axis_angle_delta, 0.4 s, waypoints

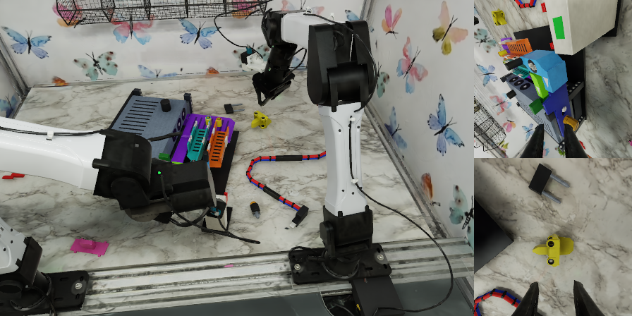R 463 -222 107, 20 15 -97, 60 -80 0, 38. L 130 24 165, 72 -7 -69, -62 38 -69, 22. Camera -307 -70 685, 69 -6 -72, -10 -100 -1

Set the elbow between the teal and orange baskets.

right position: 0.9 0.9 -4.4; rotation: 0.12 0.92 0.37 0.6; gripper: 3.9
left position: 0.0 0.0 0.0; gripper: 2.2
